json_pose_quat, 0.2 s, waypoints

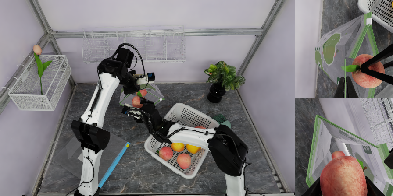R 417 95 190, 89 36 -27, 40 -38 83, 65. L 458 103 266, 37 -37 -85, -93 -10 -36, 1. Camera -113 62 872, 64 -1 -77, -1 -100 0
{"right": {"position": [0.417, 0.095, 0.190], "rotation": [0.197, 0.602, 0.522, 0.571], "gripper": 0.065}, "left": {"position": [0.458, 0.103, 0.266], "rotation": [0.004, 0.691, -0.669, 0.273], "gripper": 0.001}}

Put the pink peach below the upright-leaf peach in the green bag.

{"right": {"position": [0.438, 0.097, 0.165], "rotation": [0.176, 0.624, 0.540, 0.537], "gripper": 0.055}, "left": {"gripper": 0.000}}
